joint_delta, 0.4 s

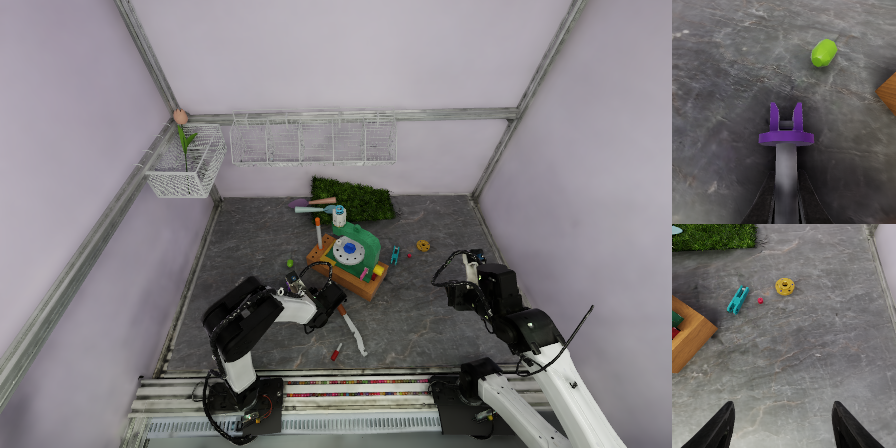R joints 15 37 45 -51 10 9, 220 -283 201, 71 -1 -70, -1 -100 0, 66. L joints -52 101 41 -16 -51 -75, 286 183 15, 65 42 -63, 55 -83 1, 13. Camera -113 59 888, 63 -1 -78, -2 -100 0

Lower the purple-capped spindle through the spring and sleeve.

R434507540526295464485 L493357479485525594487
